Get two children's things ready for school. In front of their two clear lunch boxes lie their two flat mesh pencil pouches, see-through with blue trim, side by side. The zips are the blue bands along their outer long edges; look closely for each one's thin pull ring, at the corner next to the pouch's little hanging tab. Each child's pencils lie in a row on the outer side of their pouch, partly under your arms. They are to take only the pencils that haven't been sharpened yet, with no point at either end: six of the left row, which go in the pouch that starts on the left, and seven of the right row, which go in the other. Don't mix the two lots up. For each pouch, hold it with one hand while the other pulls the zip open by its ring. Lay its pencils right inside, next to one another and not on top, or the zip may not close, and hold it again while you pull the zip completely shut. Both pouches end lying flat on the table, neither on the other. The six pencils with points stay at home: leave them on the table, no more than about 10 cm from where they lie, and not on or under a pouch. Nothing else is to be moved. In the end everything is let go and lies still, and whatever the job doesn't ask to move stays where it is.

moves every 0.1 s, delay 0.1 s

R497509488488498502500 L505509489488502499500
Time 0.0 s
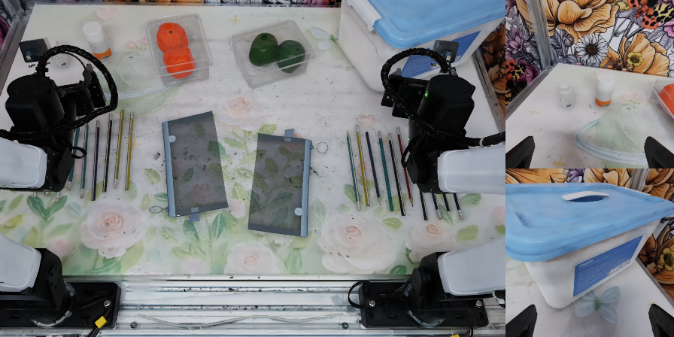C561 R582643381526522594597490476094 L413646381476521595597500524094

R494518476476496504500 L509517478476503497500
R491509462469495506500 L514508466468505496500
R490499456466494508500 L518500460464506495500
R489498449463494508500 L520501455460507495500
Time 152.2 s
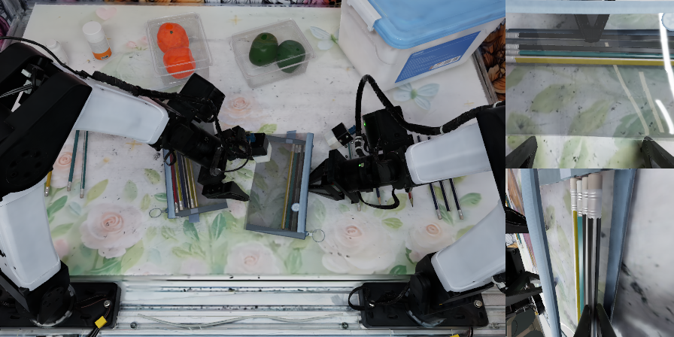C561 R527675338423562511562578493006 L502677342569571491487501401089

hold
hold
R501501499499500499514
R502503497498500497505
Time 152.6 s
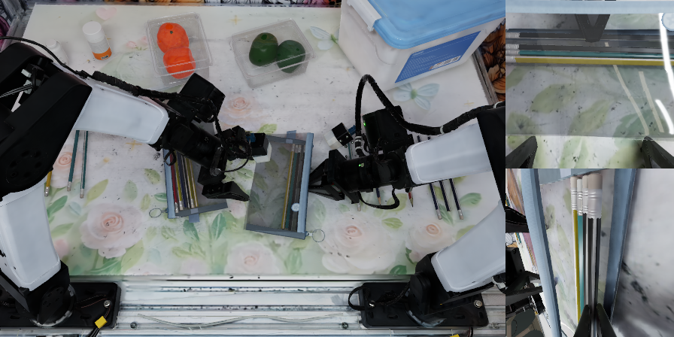C561 R527675338423563511562578493007 L502677342569571491487501401089

R506503494497499495500
R510506491495499493500
R519501487495498493500
R527497485494498492500
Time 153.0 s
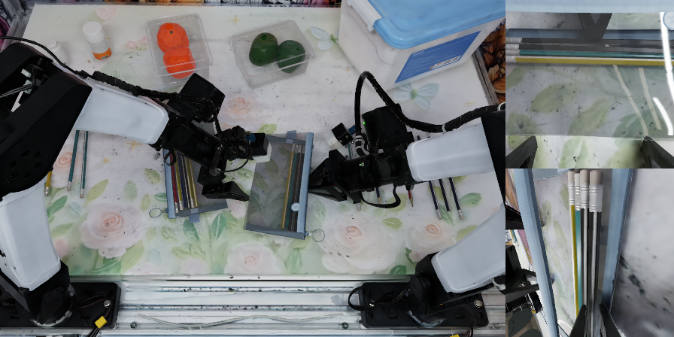C561 R528675337425565509565576493011 L502677342569571492487501401089

R537491484495498488500
R543487484495497485500
R555490486495494478500
R566496488493492472500
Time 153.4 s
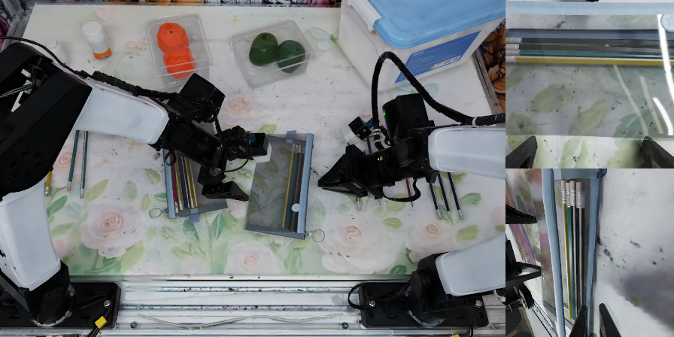C561 R538669337432573509573568494011 L502677342569571492487501401089

R575502492492491467500
R580505495491491465500
R582509497490492464500
R584511499490493463500
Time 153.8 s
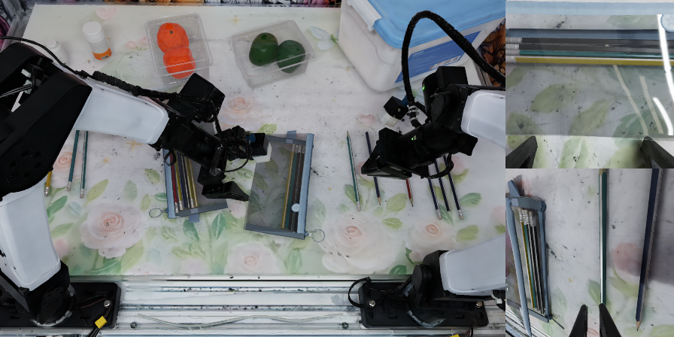C561 R559666342457590509590543498011 L502677342569571492487501401089

R583513501492493464500
R582513504493494465500
R564513501493497474500
R547512500493500483500
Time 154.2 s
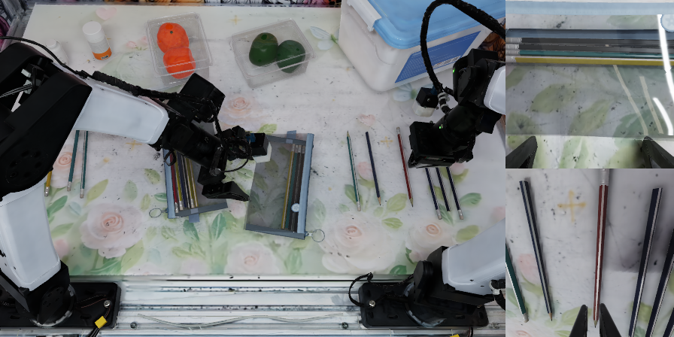C561 R583668347489599506599510502011 L502677342569571491487501401089

R527510497494501491500
R515508497495501495500
R508507496496501497500
R505506496496501499500
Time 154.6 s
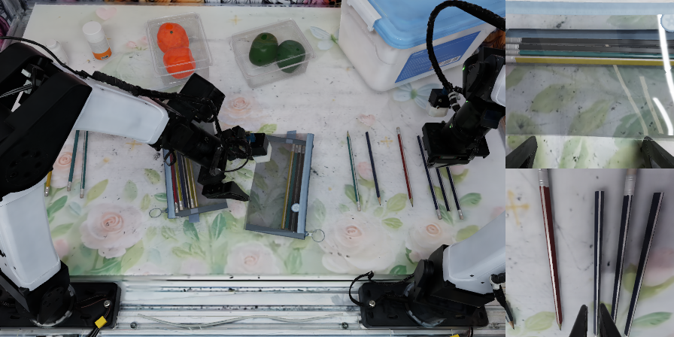C561 R590669347500600503600500503011 L502677342569571491487501401089

R504507496497501500500
R503507496497502500500
R503506496497502500500
R502504496
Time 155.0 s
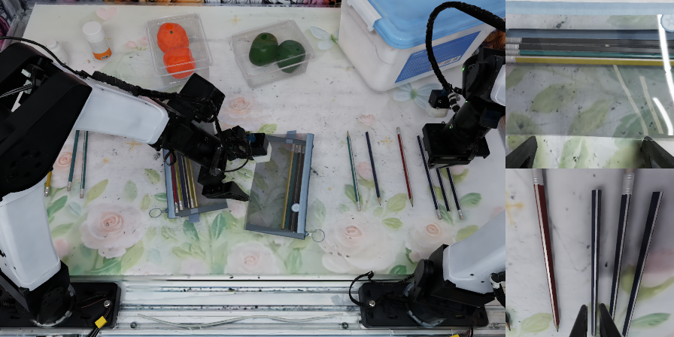C561 R591670347501600502600499503011 L502677342569571491487501401089

R501502497
R500501498
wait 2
R501507502501500500505
R502513506503500499505
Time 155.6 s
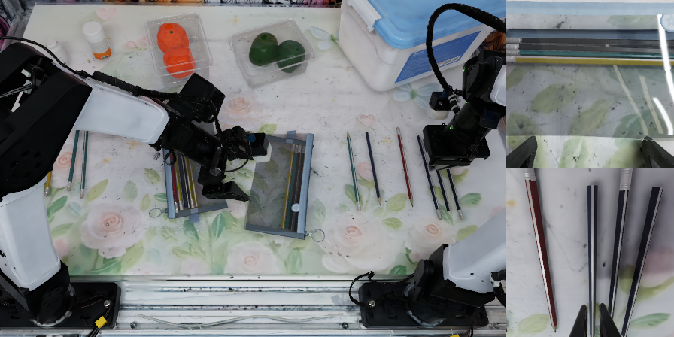C561 R592670347501600501600499502011 L502677342569571491487501401089

R501518504
R500520499500500500500
R499516496
R498512495498500501500
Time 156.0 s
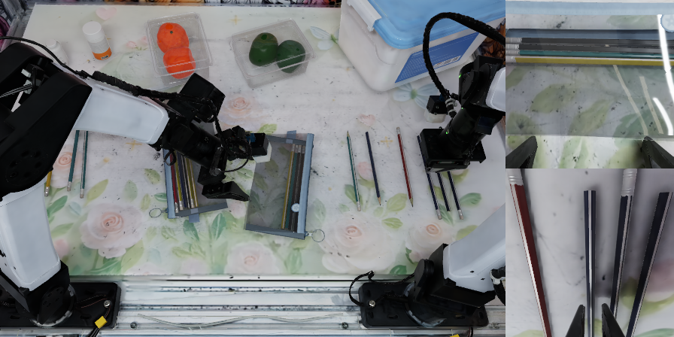C561 R592675348501600502600499502015 L502677342569571491487501401089

R498508495
R498505496
R498504496
R498504496
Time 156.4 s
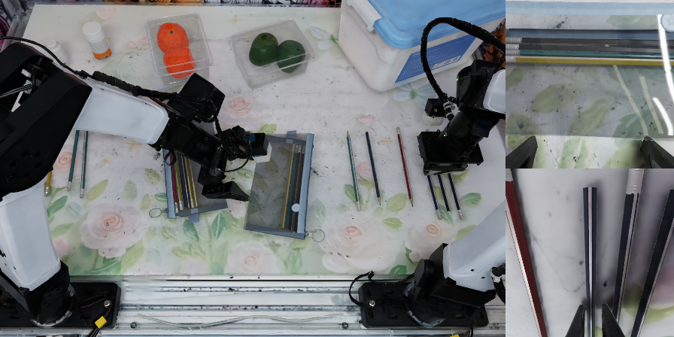C561 R592676347501600501600499502015 L502677342569571491487501401089

R498504496
R498504495
R498503496
R499502497
hold
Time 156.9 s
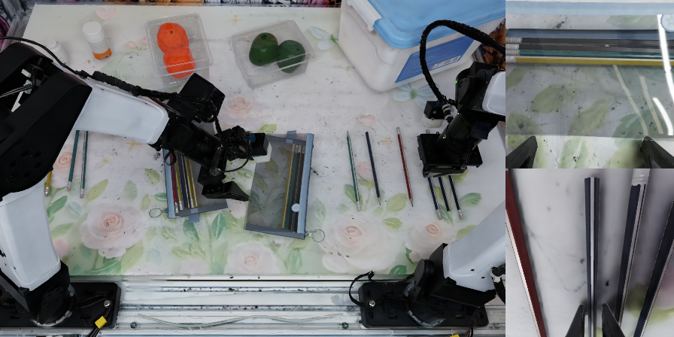C561 R592677346501600501600499502015 L502677342569571491487501401089

hold
hold
R500500499500500500485
R500500499500500500485
R500500499500500499494
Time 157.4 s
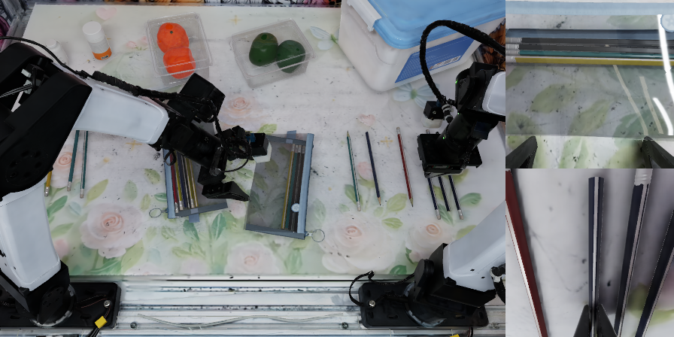C561 R592677346500600501600500502006 L502677342569571491487501401089

R500500499500500500495
R500500499500500500495
R496489495498501502495
R491478491497501505495
R470473493499503516495
R451469498503505526495
R431467506508507536495
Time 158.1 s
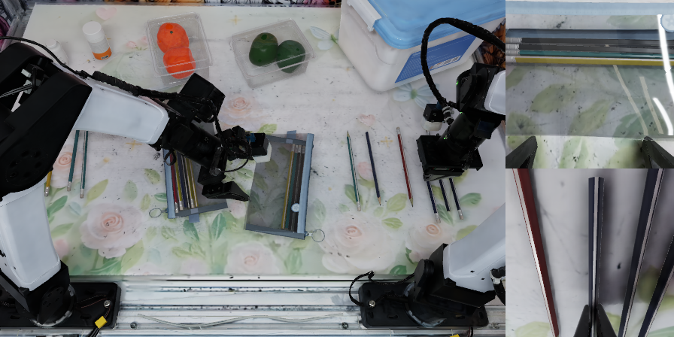C561 R588675343494600497600506500006 L502677342569571491487501401089

R419467508511507543495
R411470508512507547495
R410473506511507549495
R412477506510507549495
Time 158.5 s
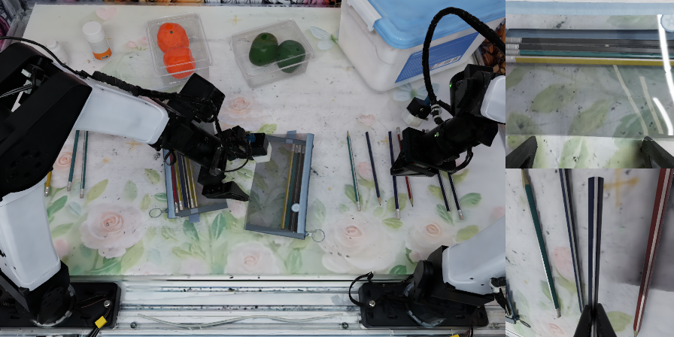C561 R568669343459591506591541495006 L502677342569571491487501401089

R414477506510506549495
R426482505510505541495
R438484507510504534495
R452489516510503521495
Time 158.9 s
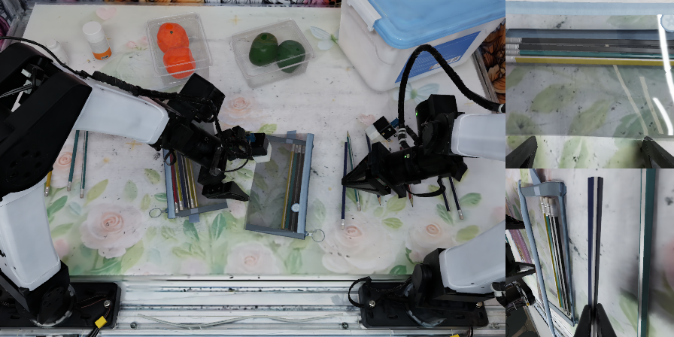C561 R545671337428569510568573489006 L502677342569571491487501401089

R460494522511502512495
R465496522510500507495
R468500516507499506495
R477502511505499504495
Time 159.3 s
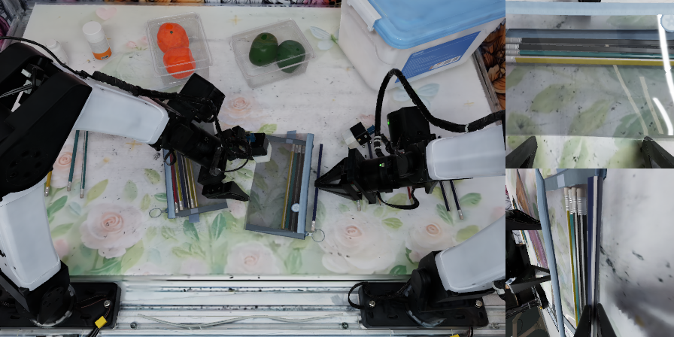C561 R534673337421560512559580491006 L502677342569571491487501401089

R484503507504498503495
R491501506503499502495
R495500504503498502495
R496497504503498502495
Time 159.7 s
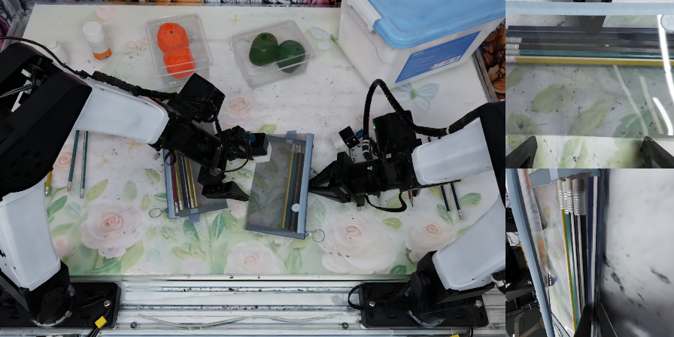C561 R530676337420559512558581490006 L502677342569571491487501401089

R496497504503498502495
R496497504503498501495
R496497504503498501495
R496497504503498501495
R496497504503498501495
R496497504503498501495
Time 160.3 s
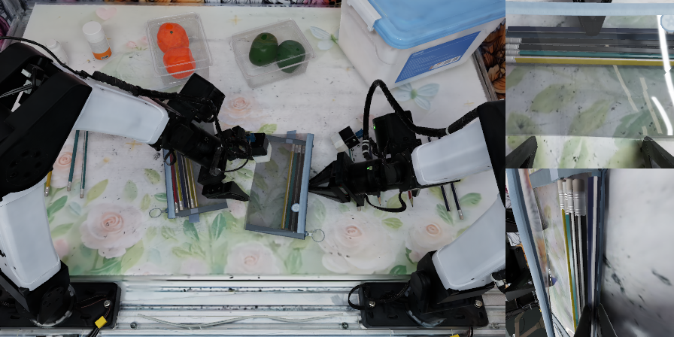C561 R530676337420559512558581491006 L502677342569571491487501401089

R497497504503499501495
R497497504
R498497503
R499498502
